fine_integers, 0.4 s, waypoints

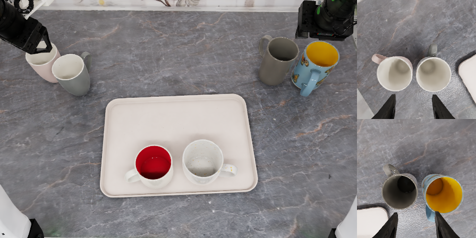R 478 -284 191, 34 -2 -94, -9 -100 -1, 49. L 450 344 185, 29 -13 -95, -47 -88 -2, 49. Camera 0 2 714, 44 2 -90, 2 -100 -1
47844,-28356,19133,30862,-1350,5417,4901,44955,34374,18489,29539,-7376,4862,4886

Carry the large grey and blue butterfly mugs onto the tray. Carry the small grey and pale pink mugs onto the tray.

48134,-29143,16488,30886,-1821,4587,5176,45533,34541,16288,29232,-7869,4279,5168
